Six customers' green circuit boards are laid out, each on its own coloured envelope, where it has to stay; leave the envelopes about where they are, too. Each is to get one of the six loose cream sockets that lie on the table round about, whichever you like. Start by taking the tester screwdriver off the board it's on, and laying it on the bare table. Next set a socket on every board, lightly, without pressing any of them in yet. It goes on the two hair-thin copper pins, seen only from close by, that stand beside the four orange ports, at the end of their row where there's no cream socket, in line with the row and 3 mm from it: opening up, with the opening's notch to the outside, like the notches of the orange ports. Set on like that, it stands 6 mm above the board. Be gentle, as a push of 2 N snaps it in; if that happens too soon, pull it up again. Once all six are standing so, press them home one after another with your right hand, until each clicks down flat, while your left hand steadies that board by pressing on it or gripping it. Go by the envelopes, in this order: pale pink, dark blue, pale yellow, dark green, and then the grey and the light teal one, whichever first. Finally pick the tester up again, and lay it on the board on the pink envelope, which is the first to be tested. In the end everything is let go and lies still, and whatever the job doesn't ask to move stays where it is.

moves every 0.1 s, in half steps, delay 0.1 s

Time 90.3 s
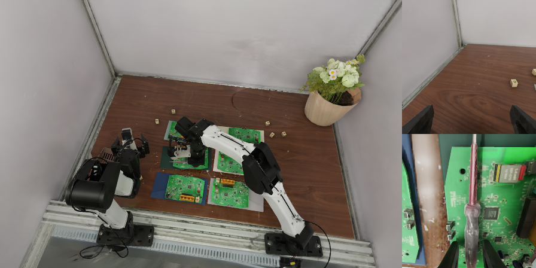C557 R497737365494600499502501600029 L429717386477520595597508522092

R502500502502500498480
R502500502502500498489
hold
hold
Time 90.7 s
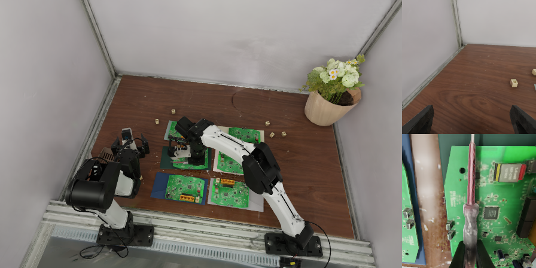C557 R497737365495600499502501600013 L429717386477520595597508522092

hold
R506478501500502500504
R510458499
R528426497500508500500
R544400495500512502500
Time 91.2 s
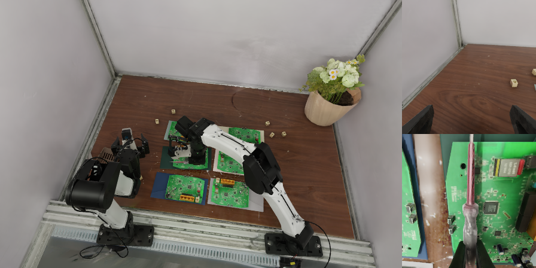C557 R499733365496600499502501600013 L429717386477520595597508522092

R567416490500518502500
R586446491500524500500
R599482490496526499500
R568508496496520497500
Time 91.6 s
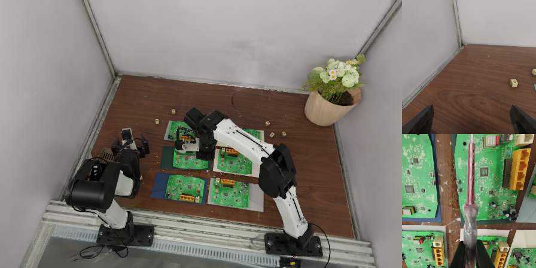C557 R511719362495600501512500599013 L429717386477520595597508522092

R560518499498520498500
R560516499500520502500
R578512492500522502500
R559502505502520504500
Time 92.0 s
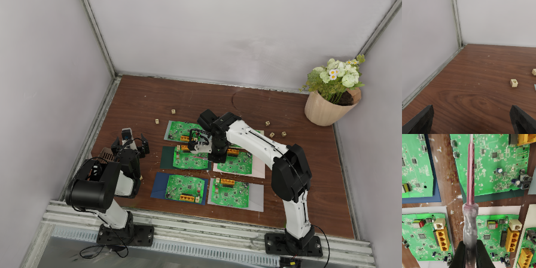C557 R520721360498600499520502598013 L429717386477520595597508522092

R555502507505520505500
R561510503502520504500
R580516492500522502500
R561512501500518502500
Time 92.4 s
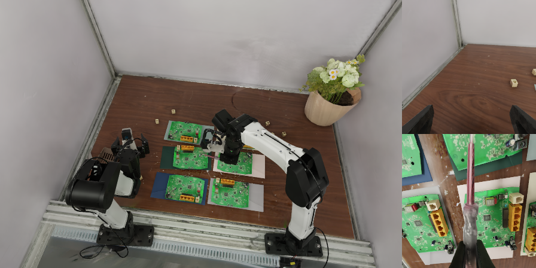C557 R534720358497600500532501595013 L429717386477520595597508522092

R559508503502518504500
R561510501502520504500
R580514492498522502500
R560510497498518502500
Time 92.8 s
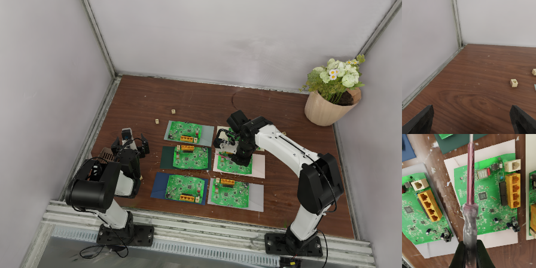C557 R543720357497600502540500592013 L429717386477520595597508522092

R558510499500518502500
R562514494500516502500
R579516488498520502500
R562512494498516502500
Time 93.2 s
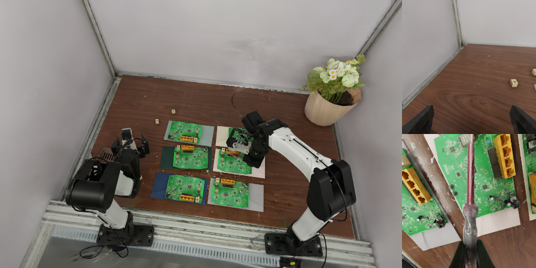C557 R554719356497600502550500587013 L429717386477520595597508522092

R560512495500514502500
R564514492498514502500
R579516486498516502500
R562512492498512502500
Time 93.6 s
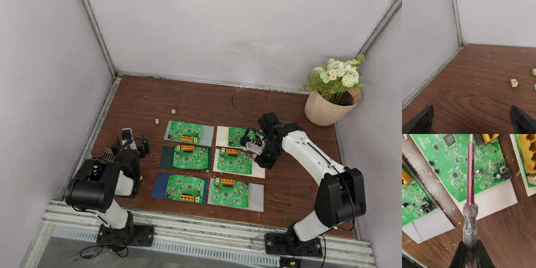C557 R565719355497600503560499580013 L429717386477520595597508522092

R557512491498510502500
R563514490498510502500
R579518484496514502500
R561514488499512504500
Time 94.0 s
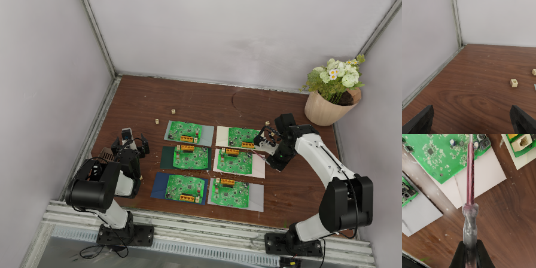C557 R577719353498600504568499573013 L429717386477520595597508522092

R553524489499508504500
R557536489499510504500
R559542489497510504500
R552554494499510504500
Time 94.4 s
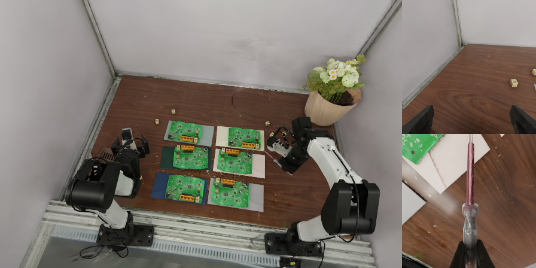C557 R588721351498600503575499566013 L429717386477520595597508522092

R534558500
R520556502500500504500
R515554504
R509554507
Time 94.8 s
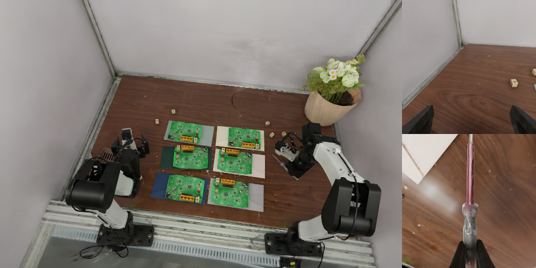C557 R595727350499600504579498562013 L429717386477520595597508522092

R508556503499498506500
R506552501497500506500
R504546501499500506500
R502542502499498506500
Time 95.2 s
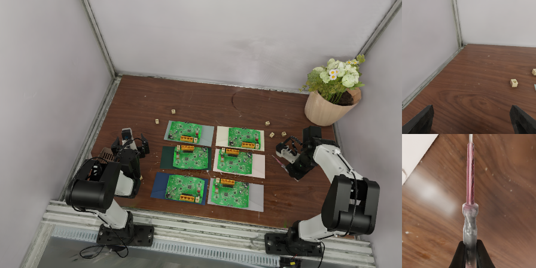C557 R596731350499600505579498561013 L429717386477520595597508522092

R500538500497498506500
R502538498497498506500
R500540498497498506500
R499540494495498507500
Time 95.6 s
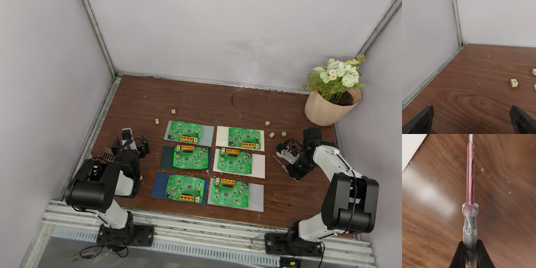C557 R597734351499600506580497561013 L429717386477520595597508522092

R497536494495498507500
R497530494495498507500
R495526495495498507500
R495526495495498507500
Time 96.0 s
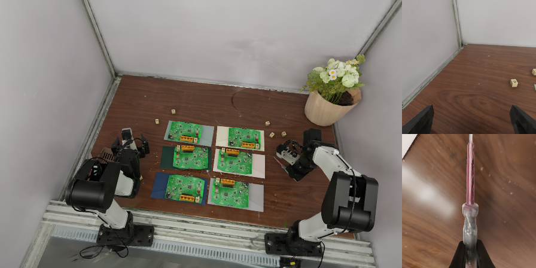C557 R598735351499600506580497560013 L429717386477520595597508522092

R495526493495498507500
R495526493495496507500
R495522493495498507500
R496512497
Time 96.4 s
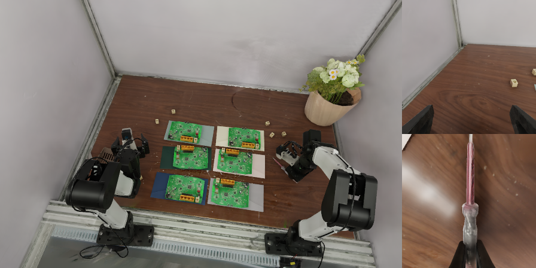C557 R597738350497600504579500561013 L429717386477520595597508522092

R496504500
hold
hold
hold
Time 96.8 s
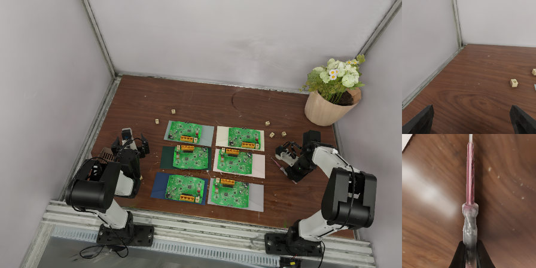C557 R597738350496600504579501561013 L429717386477520595597508522092

hold
R502500498500500498516 L503488492489502505460
R502500498500500498516 L506476483477504511460
R500486500500500498511 L509476475466506516460
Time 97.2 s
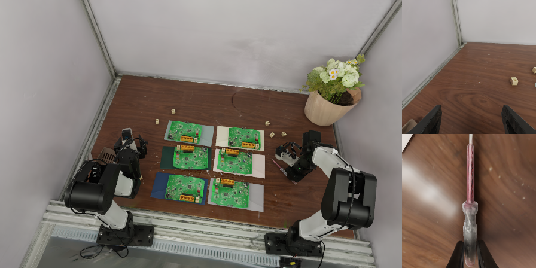C557 R597738350496600504579501561027 L429715385477522595597510522053

R500472504 L510496470454508520479
R501454508 L511538462436510524489
R502436514 L509558455429512527500
R499416522504498498500 L508554451431514527500
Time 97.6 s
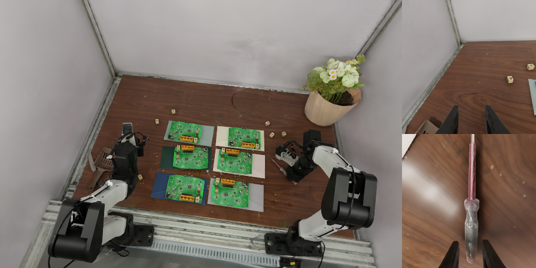C557 R597735350495600503579502561028 L430709381479535591597521515033

R497406523 L510542450434516524500
R491414539500496496500 L512534450438518522500
R484428550498494496500 L514528450440520521500
R478458563494492497500 L514524448442524519500
